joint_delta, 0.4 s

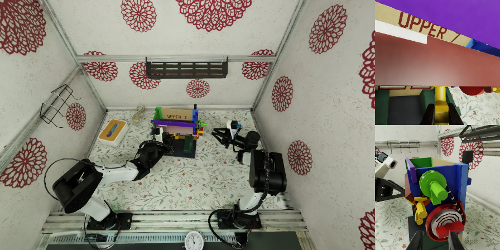R joints -11 99 37 71 -74 14, 366 -210 224, 44 90 5, 90 -44 -6, 25. L joints -43 92 38 43 -12 -29, 356 20 185, 85 -51 -17, -40 -81 43, 13. Camera -130 -64 879, 64 0 -77, -1 -100 0

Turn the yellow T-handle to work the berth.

R500500500500500500501 L482512490521456555496
